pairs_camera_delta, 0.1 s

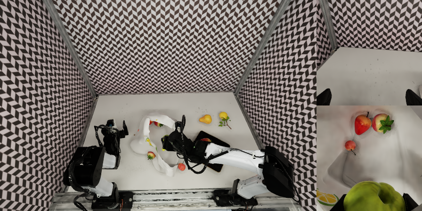R 55 189 804, -40 -5 91, 90 18 41, 64. L -251 108 883, -14 -70 70, 99 -12 7, 92. Camera 889, -2 -63 -77

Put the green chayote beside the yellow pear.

R: position x=+41 y=-3 z=+4 rotation rx=-0.1 ry=-0.8 rz=-1.8 grip=-41 | L: position x=+0 y=+0 z=+0
